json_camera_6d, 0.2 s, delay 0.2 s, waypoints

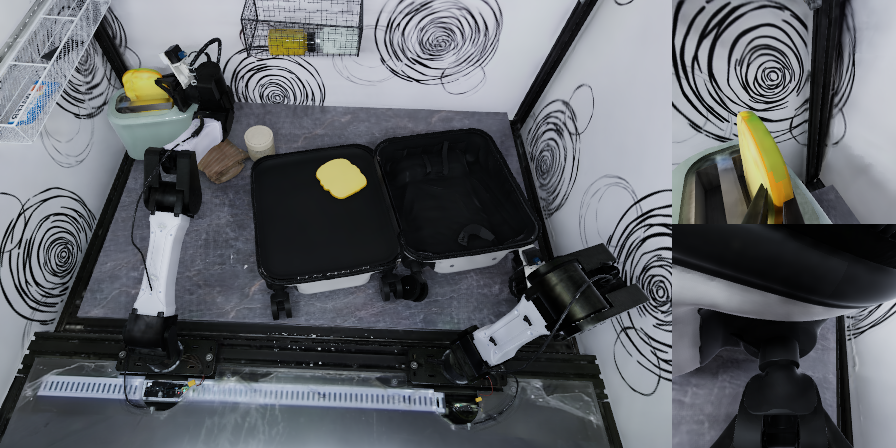R 449 104 944, -2 -53 85, 92 -34 -20, 42. L -444 -363 1010, -93 -33 14, 35 -78 51, 10. Camera 894, 2 -51 -86
{"right": {"position": [0.449, 0.104, 0.944], "rotation": [-0.393, -0.774, -0.496, 0.919, -0.342, -0.196], "gripper": 0.042}, "left": {"position": [-0.444, -0.363, 1.010], "rotation": [0.054, -0.529, -0.847, 0.353, -0.783, 0.512], "gripper": 0.010}}

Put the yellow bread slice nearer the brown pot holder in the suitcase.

{"right": {"position": [0.442, 0.106, 0.945], "rotation": [-0.379, -0.772, -0.510, 0.924, -0.338, -0.175], "gripper": 0.036}, "left": {"position": [-0.444, -0.367, 1.001], "rotation": [0.051, -0.520, -0.853, 0.353, -0.790, 0.502], "gripper": 0.007}}
